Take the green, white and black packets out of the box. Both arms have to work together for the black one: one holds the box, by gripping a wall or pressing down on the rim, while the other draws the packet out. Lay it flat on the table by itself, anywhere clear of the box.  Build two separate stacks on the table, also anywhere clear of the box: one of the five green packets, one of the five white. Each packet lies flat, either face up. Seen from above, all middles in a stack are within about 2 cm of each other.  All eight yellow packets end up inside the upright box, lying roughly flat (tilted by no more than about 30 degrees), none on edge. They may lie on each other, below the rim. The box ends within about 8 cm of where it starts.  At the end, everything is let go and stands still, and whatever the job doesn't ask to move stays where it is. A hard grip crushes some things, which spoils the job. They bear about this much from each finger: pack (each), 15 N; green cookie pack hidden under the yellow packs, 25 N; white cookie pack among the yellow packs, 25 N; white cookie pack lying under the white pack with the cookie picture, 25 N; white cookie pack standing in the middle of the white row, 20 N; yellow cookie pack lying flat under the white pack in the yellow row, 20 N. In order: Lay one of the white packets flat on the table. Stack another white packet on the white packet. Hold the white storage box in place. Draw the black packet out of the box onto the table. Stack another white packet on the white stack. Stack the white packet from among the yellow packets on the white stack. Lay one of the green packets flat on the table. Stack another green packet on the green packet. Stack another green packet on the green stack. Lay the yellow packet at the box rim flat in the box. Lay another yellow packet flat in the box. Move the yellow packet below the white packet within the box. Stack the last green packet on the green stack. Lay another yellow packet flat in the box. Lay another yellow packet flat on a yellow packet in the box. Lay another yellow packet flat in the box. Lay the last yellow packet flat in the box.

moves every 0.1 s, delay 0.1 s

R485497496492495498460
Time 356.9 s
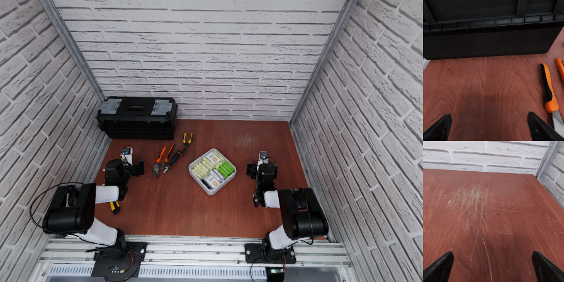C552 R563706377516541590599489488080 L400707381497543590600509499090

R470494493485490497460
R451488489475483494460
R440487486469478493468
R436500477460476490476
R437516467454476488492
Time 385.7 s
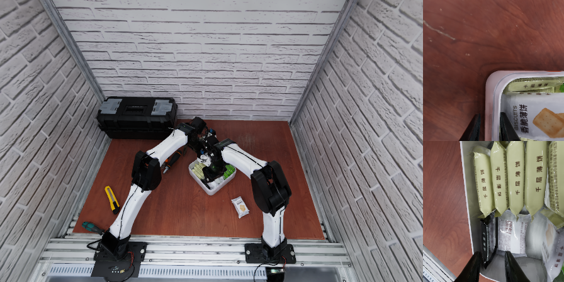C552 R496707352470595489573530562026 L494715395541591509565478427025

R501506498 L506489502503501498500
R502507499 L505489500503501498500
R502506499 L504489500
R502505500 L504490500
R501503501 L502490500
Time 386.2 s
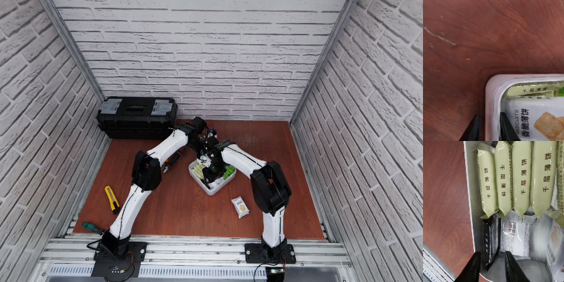C552 R496709351469594488572532562026 L495715396542590510564478427025

R501501501 L501490500
L500491500
L500494500
hold
L499502500
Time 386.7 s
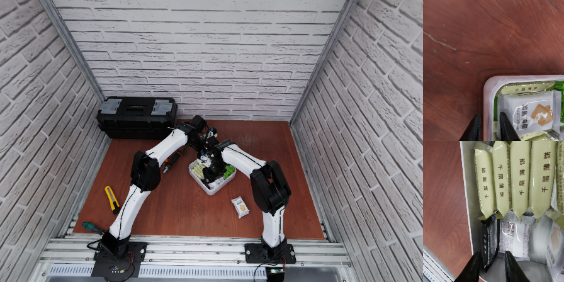C552 R496709352469594488572532561026 L495712396543589512564479426025

L499503500
L499503499
L499503500
L499503500
L499502500
hold
hold
L499502500
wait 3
R500503500 L500501499499500501495
R500507499 L501501499499500501495
R500510499 L501501498499500501494
R499511500 L502501498500500500494
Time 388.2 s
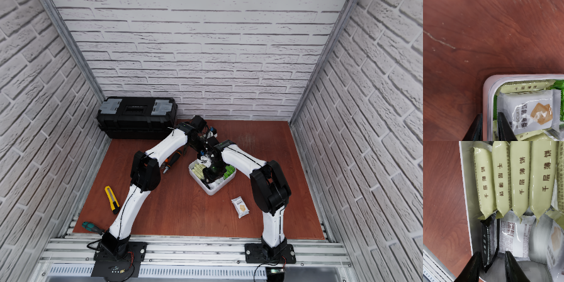C552 R497710351469594487572532561026 L495712395543590512564479426019

R498508501 L503501499500500500494
R497504502 L502501499500500500494
R497502502 L503499499500500500495
R497502501 L503500499500500500495
R494502499 L502500499
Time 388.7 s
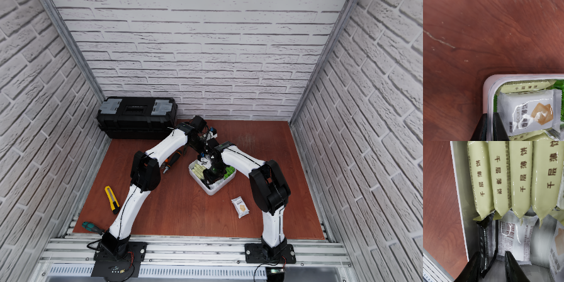C552 R497712351469594487572532561026 L495712395543590511564479426007

R492502497 L502500499
R492501496 L502500499
R490501494 L502500499
R493500495 L502500499500500500507
R495499498 L502500499
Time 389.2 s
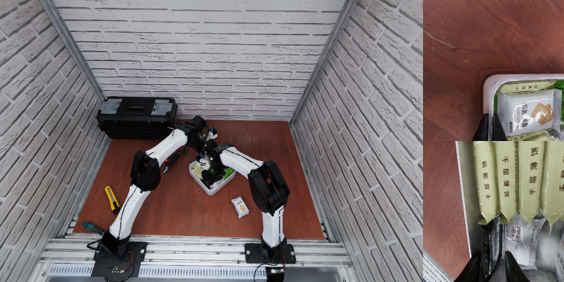C552 R495713350469594488572532561026 L495712395543590512564479426007

R496498498 L502500500
R496498498
R496498498
R496498498
R496498499
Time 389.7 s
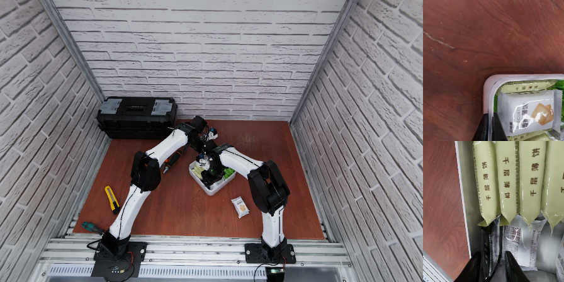C552 R495713350469594488573531561026 L496712395542590512564480426007

R497498499
R498498499
R498498499
R499497500 L500499502
R499497500 L500499502
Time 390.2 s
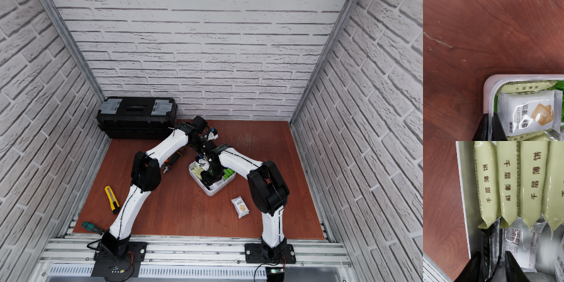C552 R494713350470595488573531561026 L496712395542590511563479426007

R499497500 L500499502
R499497500 L500499502
R499497500 L500499502
R499497499 L500500502
R499497500 L500499502
R499498500 L500499502
R499498500
R499498500
R499498500
R499498500
R499498500
R499498500
hold
R499502500
R499505500
R500505500
R500508500
R500511499
R500511499
R500513499
R501514499
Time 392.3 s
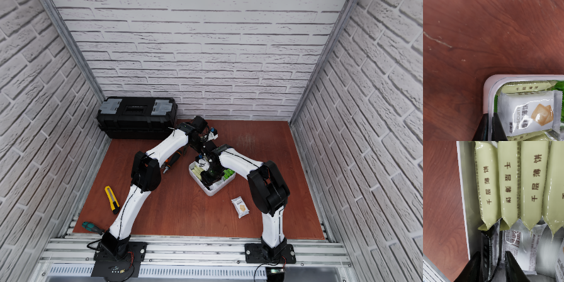C552 R494713350469594489573531561026 L496712395542590511564479426007

R501514499
R501513498
R501512498
R502511498
R502511498
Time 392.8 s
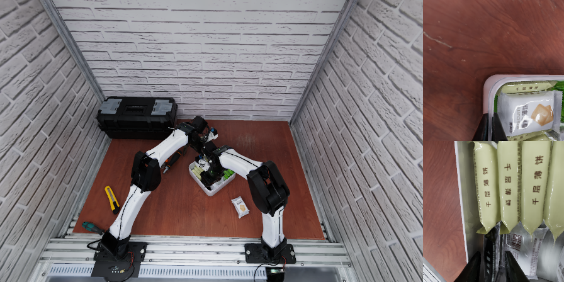C552 R494714350468594490572531562026 L496712395542590511564479426007

R502511498
R502510498
R502509498
R502508498
R502507498
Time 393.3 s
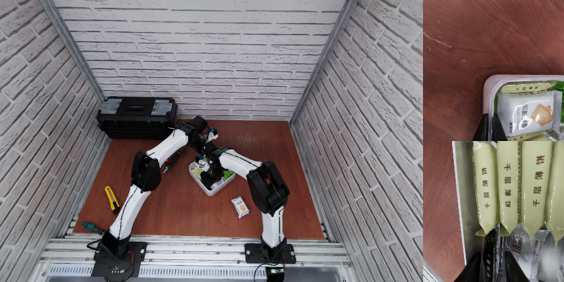C552 R494716350468594490572531562026 L496712395542590511564479426007

R502505498
R502502498
R502501498
R501501498
R501501499
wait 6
R501500499500500500495
R501500499500500500495
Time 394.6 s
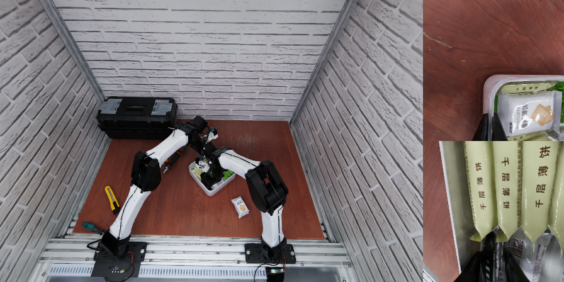C552 R494717350469594489572532561024 L496712395543590511564479426007

R501500500500500500495
R501499500500500500495
R501499501500500500495
R501499501500500500495
R500499501500500500495 L499501499
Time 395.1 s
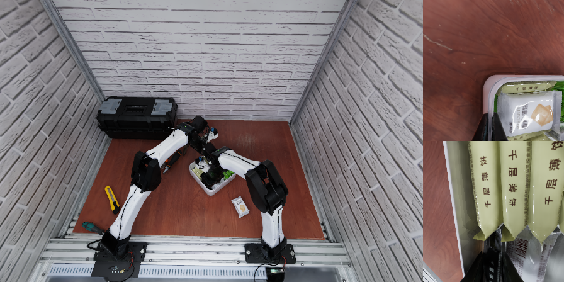C552 R494717349469594488572532561016 L496712395543589512564479426007

R500499501500500500495 L499501499
L499501499
L499501499
L499501499
L499501499
R503488504 L498501499
R506477507 L498501499
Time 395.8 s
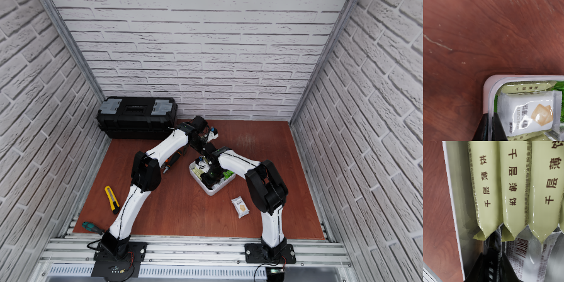C552 R494717349469594488573532561013 L496712395543589512564479426007

R506452507
R503431506
R520430504502510505500
R538436498502519509500
R563459492500532513500
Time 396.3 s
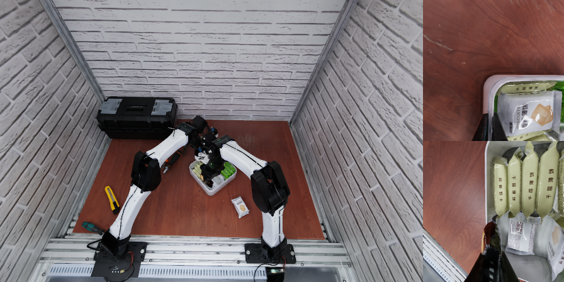C552 R498698351465593489575535557012 L496712395543589512563479426007

R572478493500541516500
R572493496501545519500
R567498504505546521500
R564497510508546522500
R564496512509545521500
